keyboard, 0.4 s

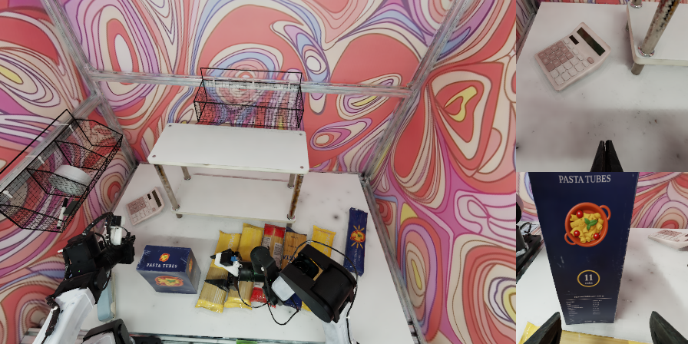R -132 768 281, -98 15 10, 9 -3 100, 71. L -403 734 366, 7 57 82, 100 -3 -6, 0. Camera 861, 2 74 68, 100 -2 0

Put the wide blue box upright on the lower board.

R> s1 x1 L> w1
